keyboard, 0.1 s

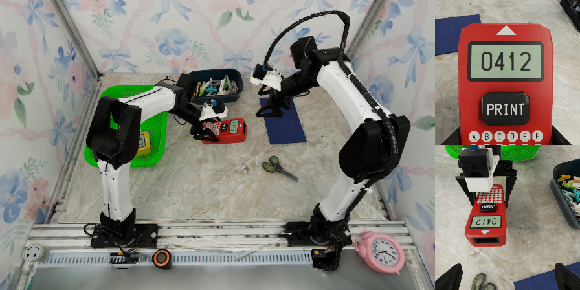R 147 595 536, -66 75 11, 17 1 99, 89. L 9 721 515, 77 62 -15, -16 -4 -99, 71. Camera 842, 1 84 53, 100 -1 0

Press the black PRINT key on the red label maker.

R> x1 L> x5
